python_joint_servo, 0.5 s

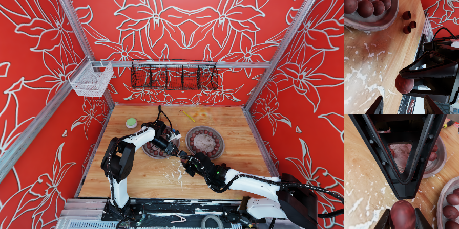R joints 55 78 35 7 9 -10, 236 -10 102, 58 56 -59, 78 -58 23, 28. L joints -23 111 78 -58 60 17, 260 29 121, -35 -79 -50, -46 -32 83, 52. Camera -92 60 861, 66 0 -75, 1 -100 1
right.servo_j([0.965, 1.362, 0.610, 0.124, 0.164, -0.169])
right.gripper.move(0.028)
left.servo_j([-0.399, 1.930, 1.362, -1.012, 1.043, 0.303])
left.gripper.move(0.052)

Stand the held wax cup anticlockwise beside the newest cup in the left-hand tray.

right.gripper.move(0.024)
left.servo_j([-0.452, 1.974, 1.389, -1.006, 1.036, 0.295])
